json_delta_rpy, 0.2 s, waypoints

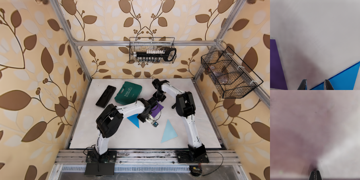R 447 -135 14, 4 -4 -100, -69 -72 1, 2. L 255 3 62, 9 -8 -99, -72 68 -13, 22. Camera -120 70 883, 63 1 -78, 0 -100 -1

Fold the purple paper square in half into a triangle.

{"right": {"position": {"x": 10.4, "y": -4.6, "z": 30.7}, "rotation": {"roll": 0.1, "pitch": -1.4, "yaw": 0.7}, "grip": 0.00}, "left": {"position": {"x": -0.1, "y": 0.0, "z": 0.0}, "rotation": {"roll": 0.1, "pitch": 0.0, "yaw": 0.0}}}
